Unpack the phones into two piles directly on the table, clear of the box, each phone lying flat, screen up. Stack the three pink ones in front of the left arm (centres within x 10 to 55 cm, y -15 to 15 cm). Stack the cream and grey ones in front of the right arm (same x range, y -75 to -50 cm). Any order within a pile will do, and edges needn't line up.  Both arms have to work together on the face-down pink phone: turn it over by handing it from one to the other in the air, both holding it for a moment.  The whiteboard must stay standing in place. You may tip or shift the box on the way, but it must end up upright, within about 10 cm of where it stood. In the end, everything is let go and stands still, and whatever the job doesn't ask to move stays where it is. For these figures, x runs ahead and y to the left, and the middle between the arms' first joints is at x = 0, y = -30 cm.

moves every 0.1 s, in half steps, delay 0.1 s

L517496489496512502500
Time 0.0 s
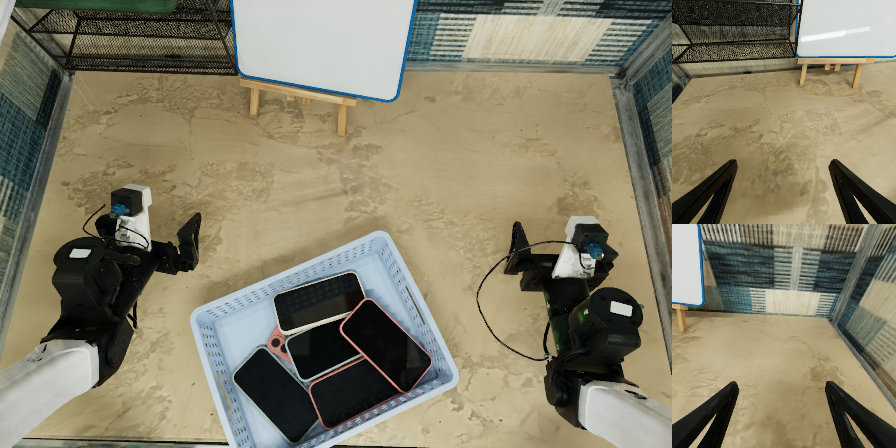C571 R584665304508526596600493493094 L432671313521542588598497479093

L537492480490526507500
L556484468487540509500
L570474466487550511500
L576472467485554511500
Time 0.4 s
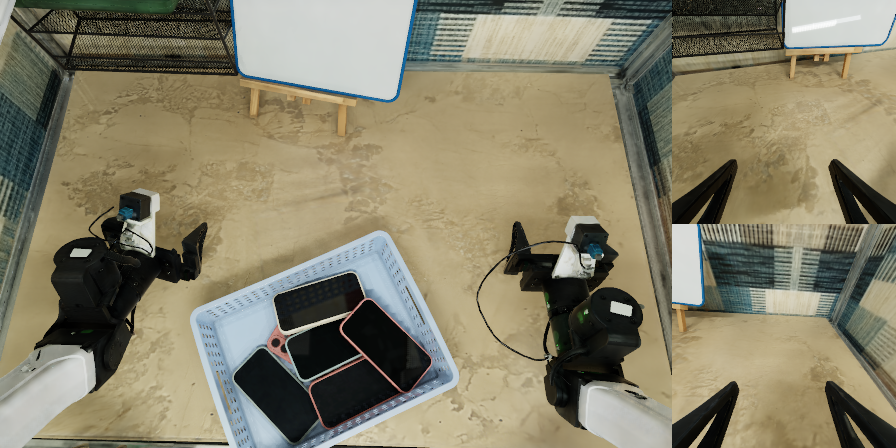C571 R584665304508526596600493493094 L437672309528548583595497469093

L580476463483556511500
L579482457481558513500
L577484451481558513500
L575484449481560513500
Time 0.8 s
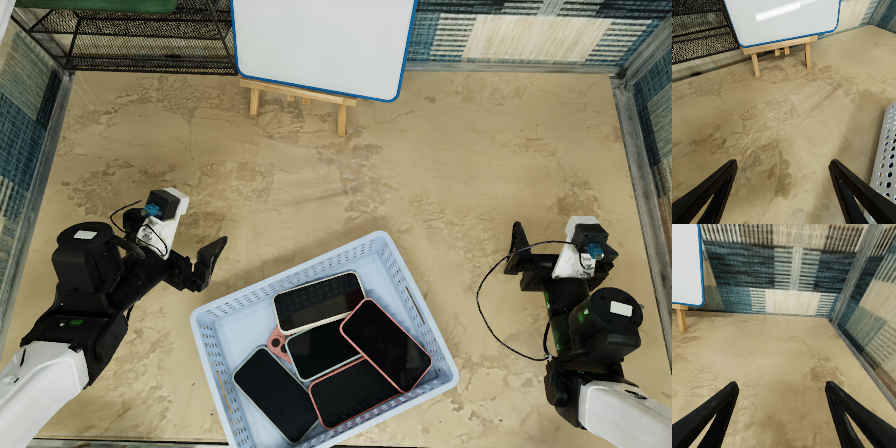C571 R584665304508526596600493493094 L448668305545556570584499446093

L577482449481560513500
L577480447483560513500
L577484445483558515500
L574496441483558517500
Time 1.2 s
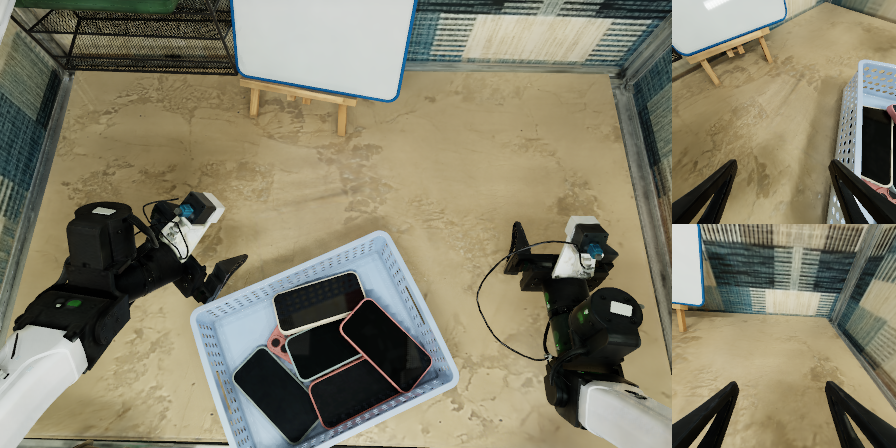C571 R584665304508526596600493493094 L458665300556563553569500427093

L572500441483558519500
L568500442485556519500
L567498444489556519500
L565498446491556521500
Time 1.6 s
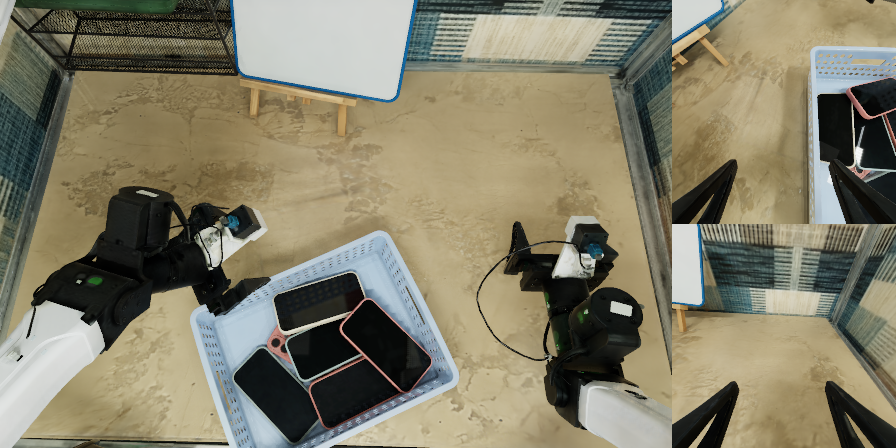C571 R584665304508526596600493493094 L471664292562573530543500410093

L565498446491556521500
L561500450493554522500
L557502450498554524500
L551504453498552526500
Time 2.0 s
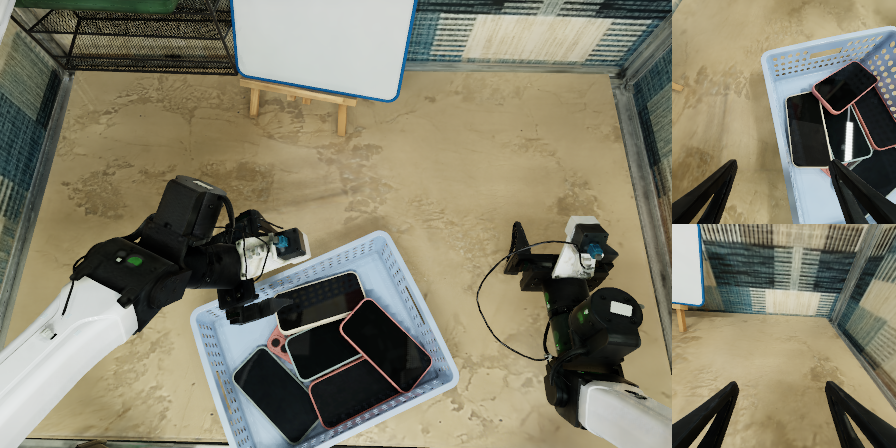C571 R584665304508526596600493493094 L483664285560579511516501401093

L549504453498552526500
L547504455498552526500
L547504453498552528500
L547506453498552528500
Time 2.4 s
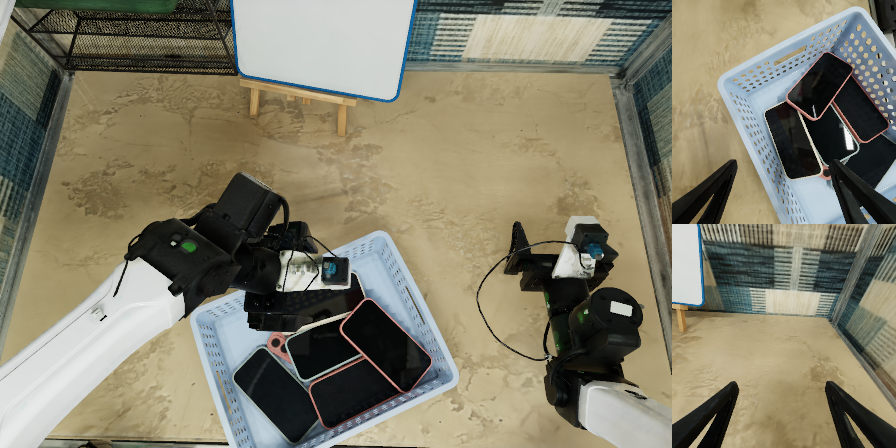C571 R584665304508526596600493493094 L493664279552585496489502401093

L545506451498552528500
L543506451498552528495
L541506451496552530495
L537506452496550528500
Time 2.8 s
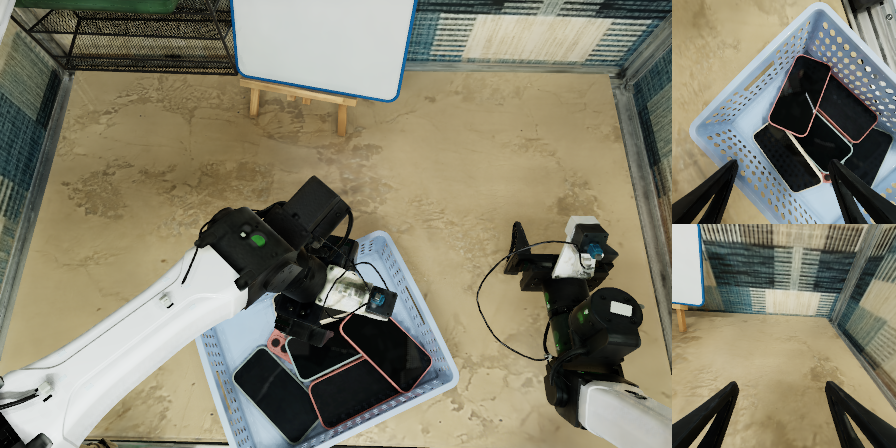C571 R584665304508526596600493493094 L504664273539591486463502407090

L529506454496544528500
L515506457496536526500
L506512466493528522500
L498518472493522518500
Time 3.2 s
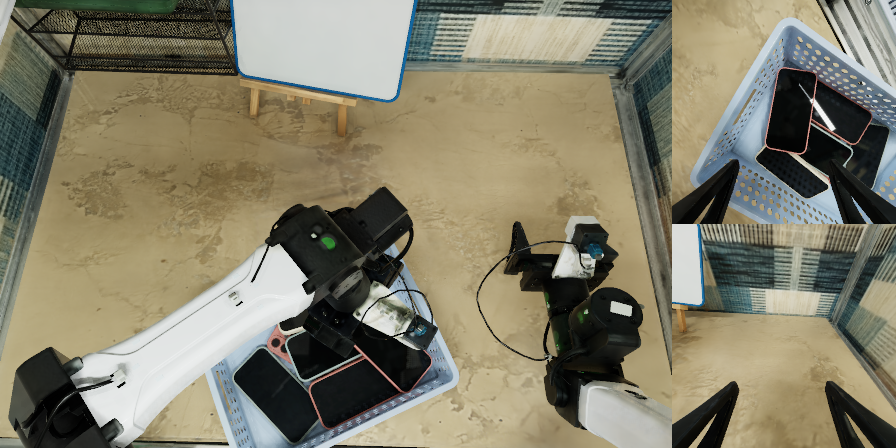C571 R584665304508526596600493493094 L512664268527594481444499417089

L495522476493516516500
L495522480495514514500
L499518480495512510500
L503514482495512508500
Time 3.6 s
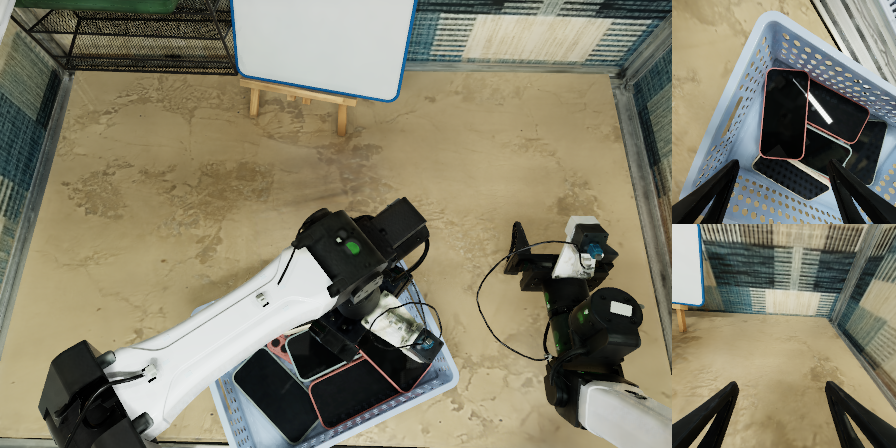C571 R584665304508526596600493493094 L513668265520595478438495422089

L503514484495512508500
L503512486495510508500
L499510486495508508500
L495506488495506508500
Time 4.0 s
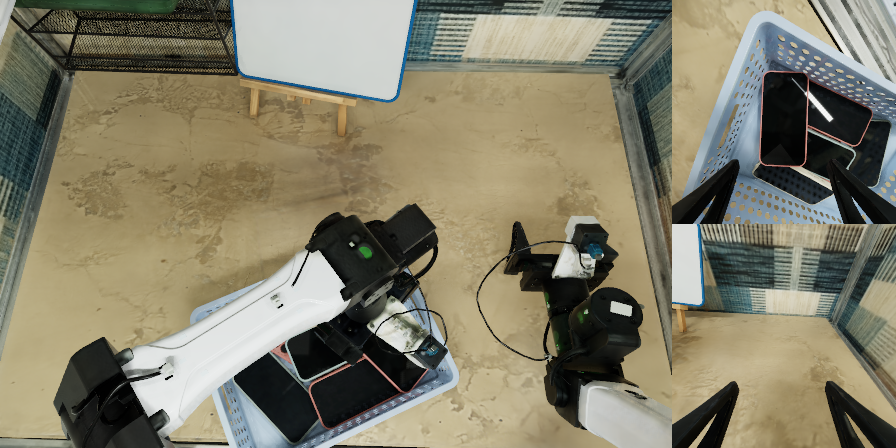C571 R584665304508526596600493493094 L515669265518596478435495424089

L493502488494504506500
L493502488494504506500
L493502488494504506500
L493502488494504506500
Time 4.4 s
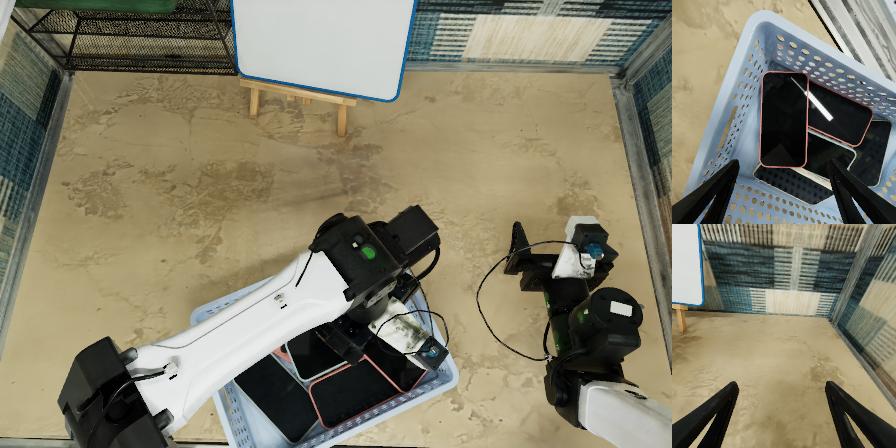C571 R584665304508526596600493493094 L515670264517596477435494425089

L493502490496504506500
L496502492
L496502494
hold
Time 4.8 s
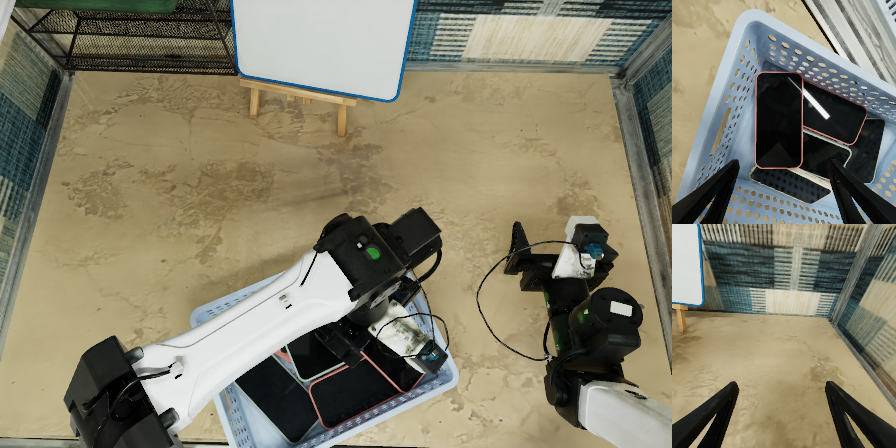C571 R584665304508526596600493493094 L514670263515596476433491426089

hold
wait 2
L504520500502500498500
L506538500502502496500
L508560500504502494500
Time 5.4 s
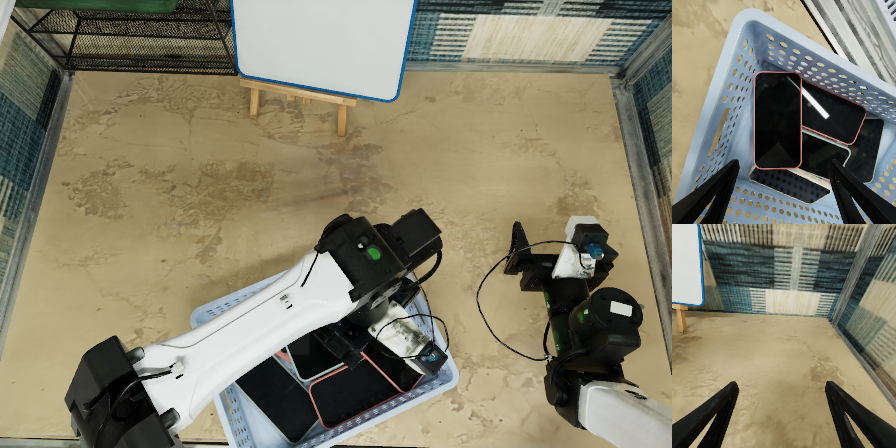C571 R584665304508526596600493493094 L514671263514596475433491426089

L510568499504504494500
L512562501505502492500
L514554505505502492500
L512544505504500494500
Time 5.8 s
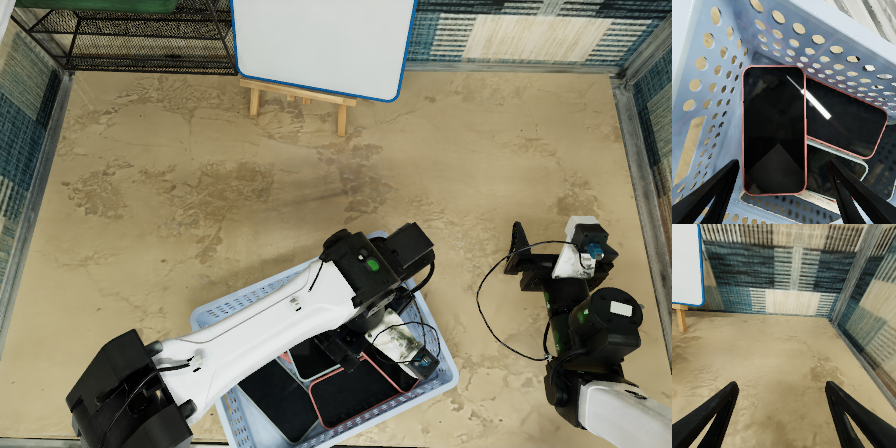C571 R584665304508526596600493493094 L514680262514596475432491427089

L510536505504500494500
L508526503
L506518504
L506512504
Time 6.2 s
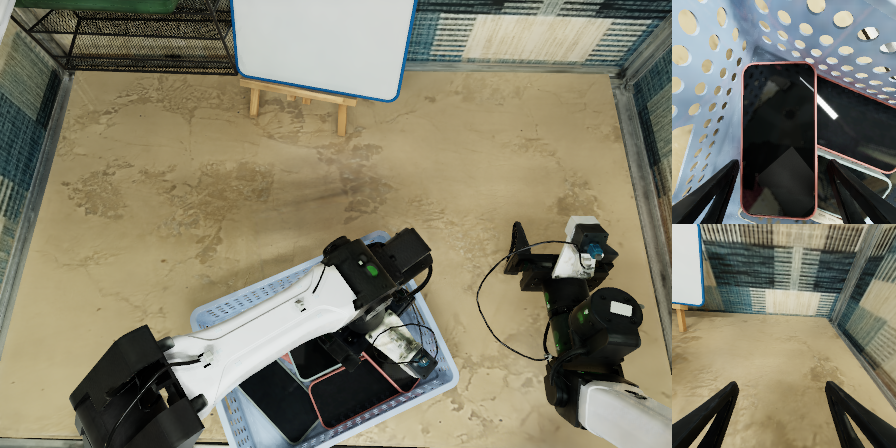C571 R584665304508526596600493493094 L515684262516596477432494427089

L506510504
L504508504
L504506504
L506504504
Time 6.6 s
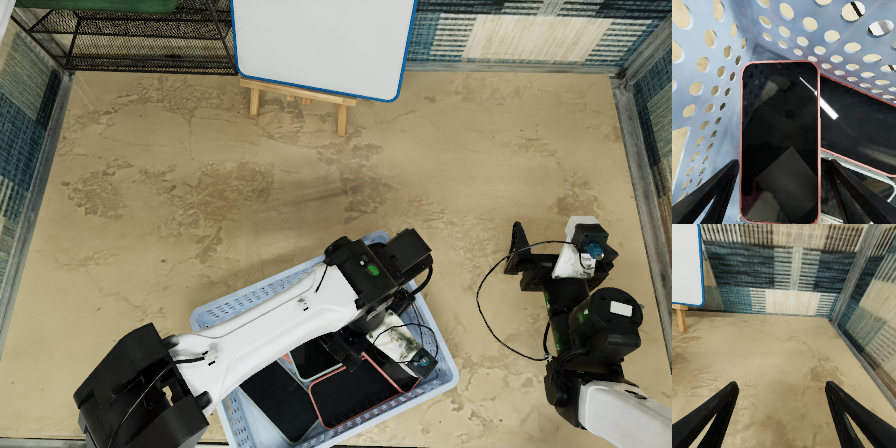C571 R584665304508526596600493493094 L515685262516596477432493427089

L506504504
L504504504500500498475
L502502502500500498475
L500502502500500500486
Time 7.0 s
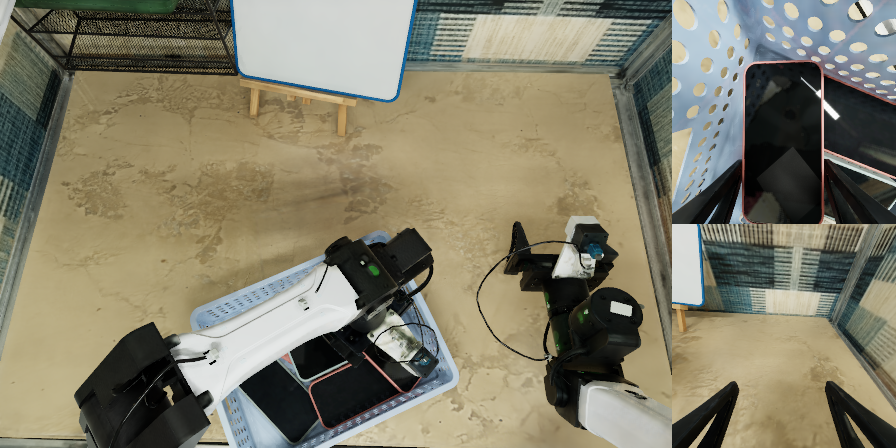C571 R584665304508526596600493493094 L516686263517596477432495427076

L500500500500500500490
L500500500500500500490
L500500500500500500490
L500484502
L498470504
L498438504
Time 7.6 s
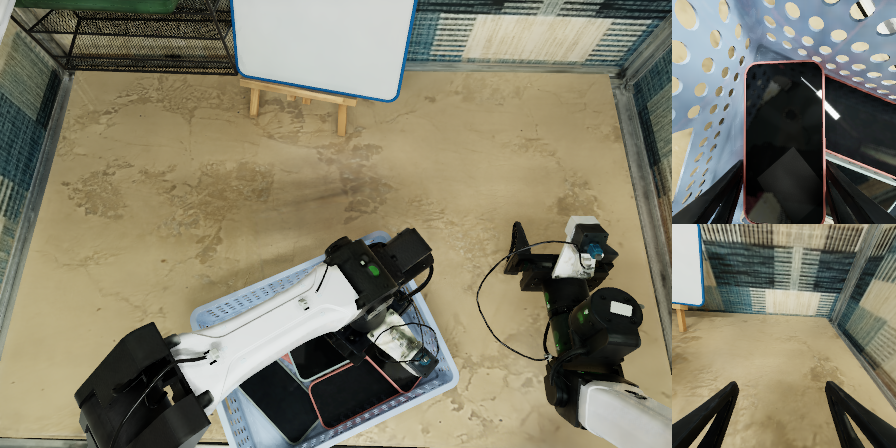C571 R584665304508526596600493493094 L516686263517596477432495427074

L498410504
L498422502
L496444500
L496466496
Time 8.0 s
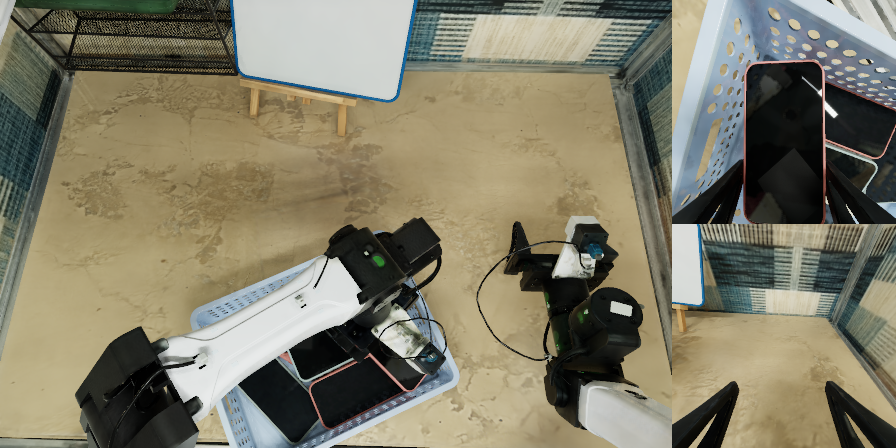C571 R584665304508526596600493493094 L516678264516596477431494428074

L496470496
L500472498
L504472502502500494490
L504476502502500494490
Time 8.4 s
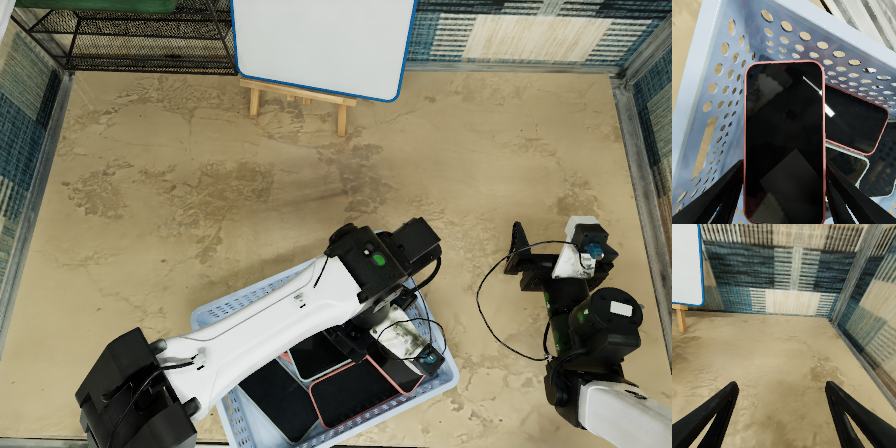C571 R584665304508526596600493493094 L515677263514596476431492428074

L506480502502500494490
L504488500
L504496498
hold
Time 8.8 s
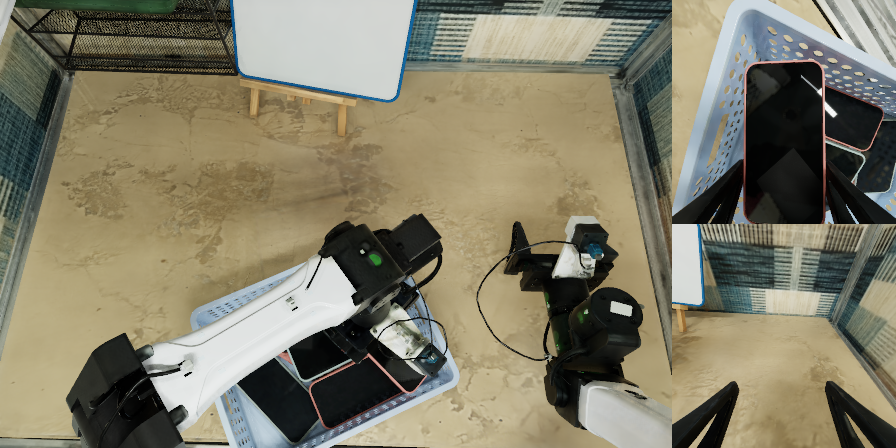C571 R584665304508526596600493493094 L516674263516596478431495428074

L502504498
hold
L500504500
L500504500
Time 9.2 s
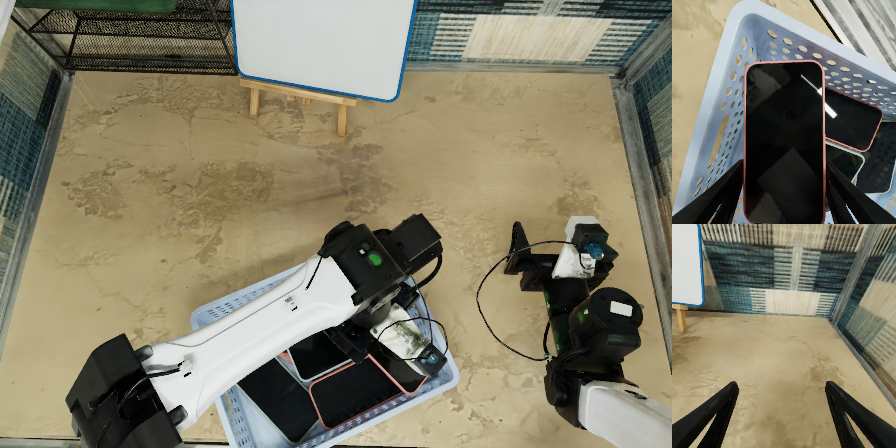C571 R584665304508526596600493493094 L516674263517596477431495428074

L500504500
L500504500
L500504500
L500504500
R486500493492488497495 L483496513500496500490
R469498486484476495495 L463488524500492498490
R461496482480468493491 L440480538500488496490
R459500485478466493494 L425470545500484496490
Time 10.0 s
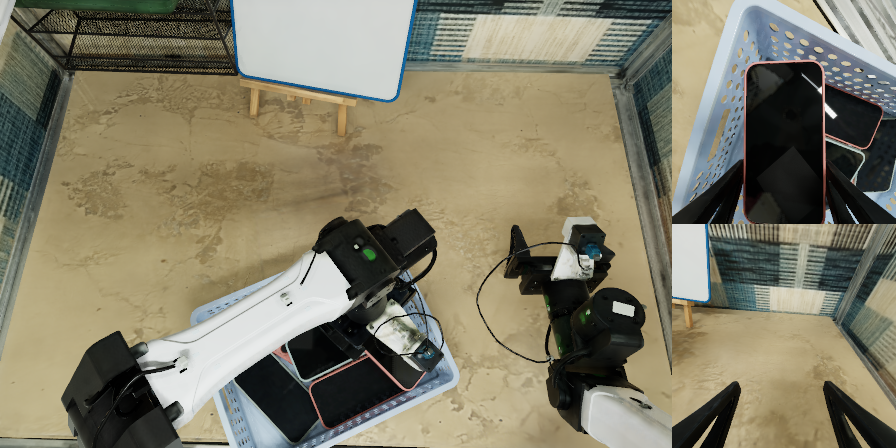C571 R583665303505528596600492497090 L515674264517596477432495427074

R461514484473468492500 L425464545500484494490
R471524486476476494500 L450476527498492496490
R471520484476476494494 L447482519496492498490
R469514484478474493494 L439486520494492498490
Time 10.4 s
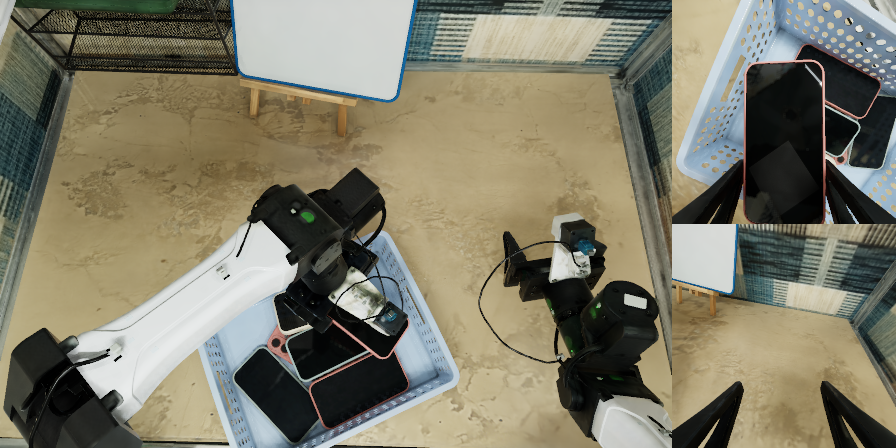C571 R577663302492535593599489512084 L504668274523595481440498420074

R467504484478470493500 L425482525494490498490
R473502486484476495500 L439482520496492498490
R473506484482474495494 L439482522496490498490
R471510480480474495494 L437488520494490496490
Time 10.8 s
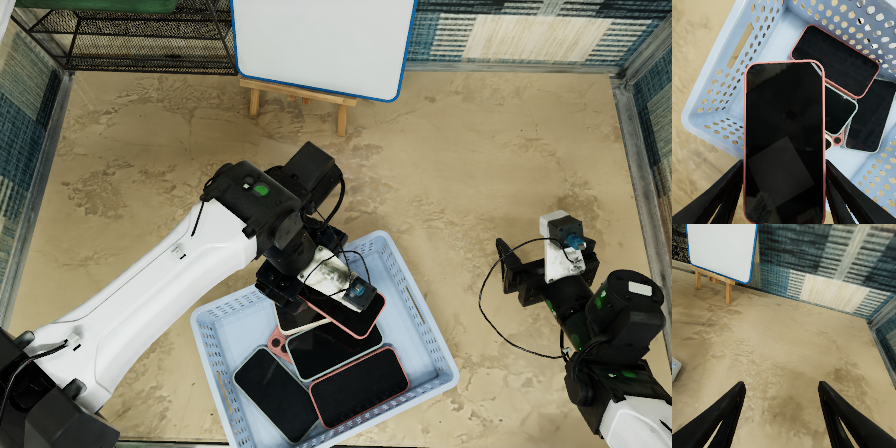C571 R573663300483543588596488524079 L495665280527595482445499417074

R467504480478470493500 L427488525492490497490
R475498484484476495500 L439492518494492498490
R471500482484474495493 L439494520494492498490
R467504478482472495493 L439494520496492496490
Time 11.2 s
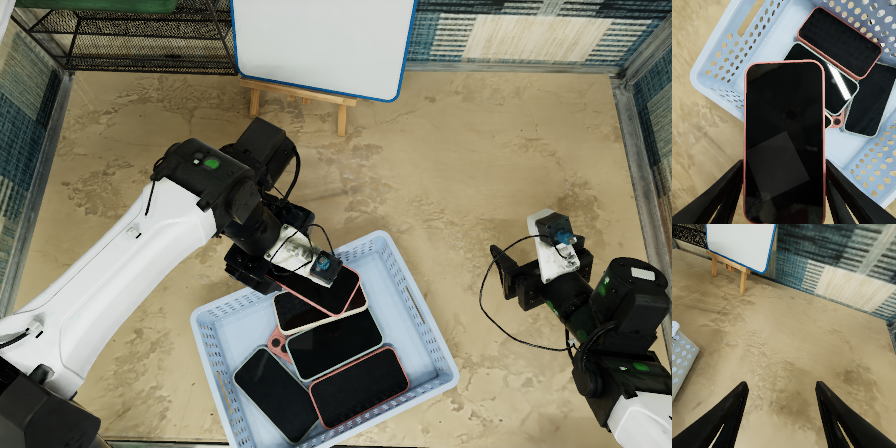C571 R569664299475551582593488536073 L485663286530594483451500413075

R462502476480468493500 L431492524494490494490
R471498482486476495500 L443494518496490496490
R467502478484474493494 L441496520496490496490
R460508474481470491494 L441496522496490494490
